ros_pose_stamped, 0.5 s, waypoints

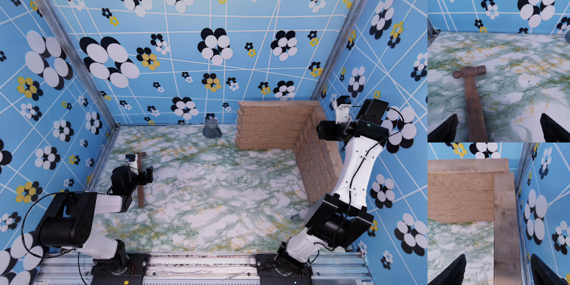R 395 -479 337, 76 -3 -65, -4 -100 1, 70. L 382 299 85, 90 -4 -43, -2 -100 5, 93. Camera -118 -59 882, 64 1 -77, 1 -100 -1
right_pose: {position: {x: 0.3952, y: -0.4790, z: 0.3373}, orientation: {x: 0.909, y: -0.017, z: 0.415, w: 0.011}}
right_gripper: {position: 0.0698}
left_pose: {position: {x: 0.3821, y: 0.2992, z: 0.0847}, orientation: {x: 0.846, y: 0.005, z: 0.532, w: 0.024}}
left_gripper: {position: 0.0928}

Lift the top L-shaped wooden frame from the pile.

right_pose: {position: {x: 0.3944, y: -0.4914, z: 0.3417}, orientation: {x: 0.908, y: -0.007, z: 0.419, w: 0.007}}
right_gripper: {position: 0.0695}
left_pose: {position: {x: 0.3822, y: 0.2992, z: 0.0848}, orientation: {x: 0.846, y: 0.005, z: 0.532, w: 0.024}}
